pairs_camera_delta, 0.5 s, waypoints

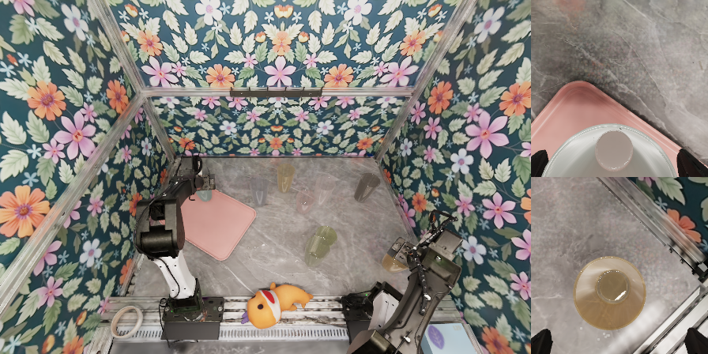R 479 271 719, 34 26 90, 74 53 -43, 93. L -289 26 982, -6 1 100, 100 -8 6, 92. Camera 888, 0 -63 -78

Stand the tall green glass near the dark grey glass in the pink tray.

R: position x=+0 y=+0 z=+0 | L: position x=+16 y=-4 z=-91 rotation rx=+0.5 ry=+1.3 rz=+1.5 grip=+1
